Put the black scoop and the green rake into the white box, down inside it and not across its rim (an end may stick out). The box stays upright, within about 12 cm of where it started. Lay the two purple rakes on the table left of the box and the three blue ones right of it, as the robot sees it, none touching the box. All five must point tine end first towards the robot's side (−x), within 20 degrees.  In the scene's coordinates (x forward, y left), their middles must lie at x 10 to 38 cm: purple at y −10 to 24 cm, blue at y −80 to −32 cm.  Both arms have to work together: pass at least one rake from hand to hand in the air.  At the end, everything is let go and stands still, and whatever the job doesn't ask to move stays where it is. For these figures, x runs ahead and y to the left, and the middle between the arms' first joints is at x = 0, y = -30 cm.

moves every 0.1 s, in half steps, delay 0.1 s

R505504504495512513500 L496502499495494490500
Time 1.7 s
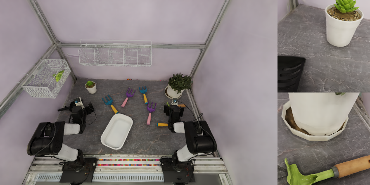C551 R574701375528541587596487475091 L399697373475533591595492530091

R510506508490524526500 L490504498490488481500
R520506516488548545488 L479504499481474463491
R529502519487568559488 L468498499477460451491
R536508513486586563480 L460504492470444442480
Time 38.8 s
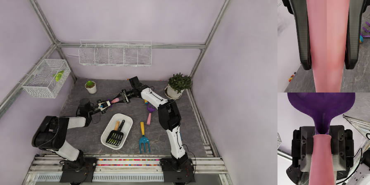C551 R461672364408530474539558428038 L458681369581513557540558429018

R499504496 L488500504
R501506492 L483506506499494504490
R502506490495498496500 L485508505497496503490
R503504491494498498500 L487508506
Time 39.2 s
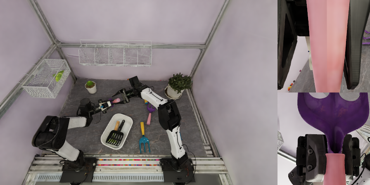C551 R461672365408530476538560430051 L460680368583511555539559429018

R528496500494500498500 L490506503
R552488508 L496504501
R577488522507498494500 L491510495486496503490
R594486534517498489500 L485514488475494504490
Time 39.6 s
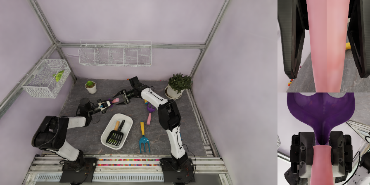C551 R463673365409533475540557428051 L458681369582513556539558428018

R607508556542492473500 L470528476450488507490
R613554565558488453500 L458544470430482511490
R617606570567482433500 L444566460408470513490
R627636567567478420500 L436588449392460516490
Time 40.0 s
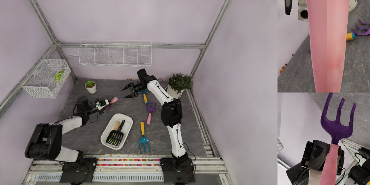C551 R477669377413547486546569445051 L454680366578526556542545421018

R631636571567474416500 L428608435378448519490
R633628578568470414500 L423616425373436522490
R636618588569466410505 L419616419376424525490
R638614595570462406505 L416612416383414528490
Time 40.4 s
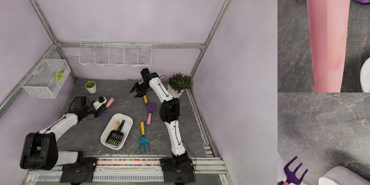C551 R494686390437578501575561475052 L445689360562559552559509420018

R636612599566460401500 L416608416395404532490
R632612604565458398500 L417602419403398537490
R610616589551466414500 L419602424417396542490
R587620570535474432500 L418604432428394546490
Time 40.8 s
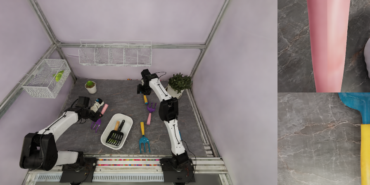C551 R510700403474594522597525506055 L434702350533587536587487453018

R555606552522484457500 L431600445447414540490
R534590540514492473500 L444592456464432534490
R521566529509496486500 L460576470478456524490
R516552521505500491500 L473568475486474516490
